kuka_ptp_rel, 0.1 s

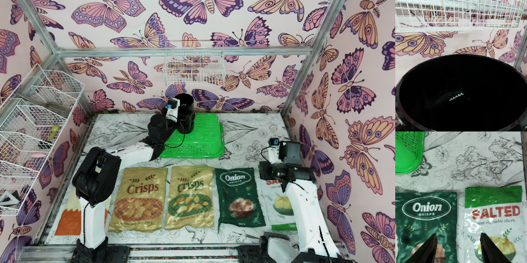R joints -9 61 50 -46 -5 -8, 276 -334 174, 54 0 -84, 1 -100 1, 55. L joints -29 120 78 40 0 1, 538 8 242, 87 -48 -2, -48 -87 0, 83. Camera -112 -54 895, 63 0 -78, -1 -100 0

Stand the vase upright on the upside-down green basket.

R: GRIP(56.4)
L: PTP_REL {A1 -0.29, A2 0.63, A3 0.51, A4 0.14, A5 -0.13, A6 -0.01}
L: GRIP(71.2)
